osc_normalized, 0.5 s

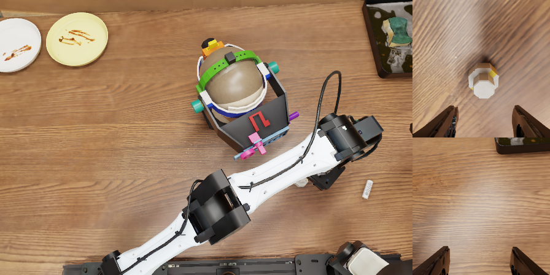R 274 -411 207, 60 2 -80, -3 -100 -4, 47. L 219 -191 79, 0 -1 -100, -70 -71 1, 44. Camera 36 34 888, 33 1 -94, -3 -100 -3

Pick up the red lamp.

[-0.024, 0.023, -0.173, 0.114, 0.197, -0.106, -0.02, 0.102, 0.022, 0.313, -0.193, 0.002, 0.079, 0.07]
